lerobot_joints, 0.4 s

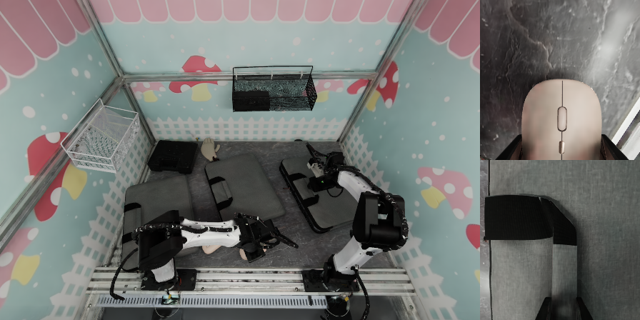R joints -7 98 66 -37 -15 -20, 379 -301 80, 36 21 -91, 31 -95 -10, 18. L joints -73 99 61 -40 -1 -5, 106 -19 41, 9 -19 -98, -92 -40 -1, 58. Camera -124 34 883, 63 1 -77, 1 -100 0
{"right_j1.pos": -6.8, "right_j2.pos": 98.1, "right_j3.pos": 65.8, "right_j4.pos": -37.5, "right_j5.pos": -14.8, "right_j6.pos": -20.0, "right_grip.pos": 20, "left_j1.pos": -73.1, "left_j2.pos": 99.2, "left_j3.pos": 61.0, "left_j4.pos": -39.9, "left_j5.pos": -1.1, "left_j6.pos": -4.5, "left_grip.pos": 63}

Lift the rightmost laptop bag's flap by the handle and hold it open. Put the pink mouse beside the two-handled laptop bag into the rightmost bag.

{"right_j1.pos": -18.3, "right_j2.pos": 107.0, "right_j3.pos": 91.7, "right_j4.pos": -67.9, "right_j5.pos": -33.5, "right_j6.pos": -29.0, "right_grip.pos": 0, "left_j1.pos": -63.9, "left_j2.pos": 100.8, "left_j3.pos": 75.8, "left_j4.pos": -41.7, "left_j5.pos": 2.4, "left_j6.pos": -24.9, "left_grip.pos": 33}
